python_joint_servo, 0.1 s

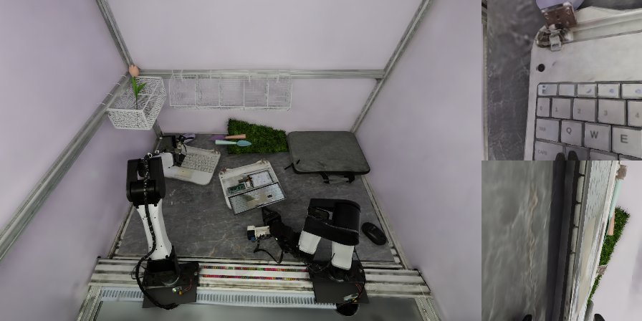R joints 67 108 12 68 40 -75, 229 -61 32, 86 35 -36, 32 18 93, 35. L joints 2 123 81 -4 -10 31, 547 390 47, 65 25 -72, -18 -87 -46, 0. Camera -139 49 858, 63 -1 -78, -2 -100 0
right.servo_j([1.174, 1.883, 0.216, 1.194, 0.702, -1.308])
right.gripper.move(0.035)
left.servo_j([0.027, 2.148, 1.421, -0.074, -0.178, 0.538])
left.gripper.move(0.000)

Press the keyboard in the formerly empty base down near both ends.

right.servo_j([1.172, 1.872, 0.203, 1.204, 0.709, -1.307])
right.gripper.move(0.036)
left.servo_j([0.032, 2.205, 1.412, -0.036, -0.186, 0.588])
